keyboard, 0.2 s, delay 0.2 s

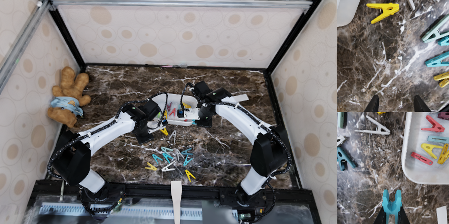R 146 825 425, -10 99 13, 7 -12 99, 16. L -105 858 363, 3 99 10, 43 8 -90, 43. Camera 961, 0 87 50, 100 0 0

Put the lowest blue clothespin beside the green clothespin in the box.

R> a20 f17 w51 i3 e3 j3 x16 L> d7 f12 s30 k1 e11 j1 z6
